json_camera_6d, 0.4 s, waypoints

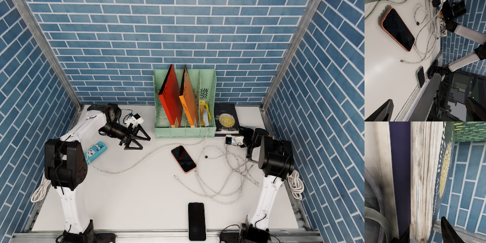R 322 52 1100, -20 -47 86, -6 -87 -49, 37. L -166 92 841, 86 45 25, 47 -48 -74, 90. Camera 905, 1 -63 -77
{"right": {"position": [0.322, 0.052, 1.100], "rotation": [-0.977, 0.149, -0.151, -0.058, -0.871, -0.488], "gripper": 0.037}, "left": {"position": [-0.166, 0.092, 0.841], "rotation": [0.210, -0.750, 0.628, 0.473, -0.484, -0.736], "gripper": 0.090}}

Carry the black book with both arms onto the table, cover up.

{"right": {"position": [0.322, 0.040, 1.089], "rotation": [-0.972, 0.169, -0.161, -0.025, -0.762, -0.647], "gripper": 0.000}, "left": {"position": [-0.166, 0.092, 0.841], "rotation": [0.211, -0.754, 0.622, 0.479, -0.475, -0.738], "gripper": 0.090}}
